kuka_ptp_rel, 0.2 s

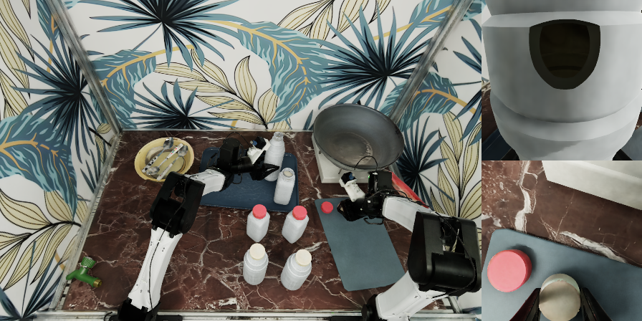R joints -9 96 50 -17 -15 -27, 364 -319 25, 44 20 -88, 37 -93 -2, 39. L joints -26 142 97 27 46 8, 514 -68 87, 30 -93 -21, -94 -32 10, 59. Camera -97 51 884, 61 -1 -79, 0 -100 1

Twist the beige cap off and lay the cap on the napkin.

R: PTP_REL {A1 0.01, A2 -0.02, A3 -0.05, A4 0.07, A5 -0.01, A6 -0.15}
R: GRIP(0.0)
L: PTP_REL {A1 -1.05, A2 1.78, A3 3.12, A4 0.81, A5 -3.99, A6 -0.74}
L: GRIP(17.9)
